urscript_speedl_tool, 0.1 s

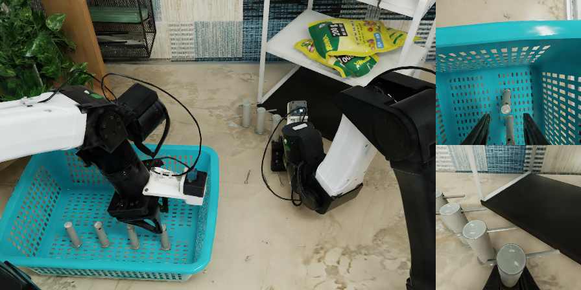R 146 690 678, -2 37 93, 100 0 2, 19. L -108 613 423, 33 94 -6, -16 0 -99, 40. Camera 713, -1 72 69, 100 2 0

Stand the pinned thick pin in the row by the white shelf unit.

speedl(in_tool([0.000, 0.000, 0.000, 0.00, 0.00, 0.00]), a=5) # right
rq_move(255) # right
speedl(in_tool([0.000, 0.000, 0.000, 0.00, 0.00, 0.00]), a=5) # left
rq_move(145) # left
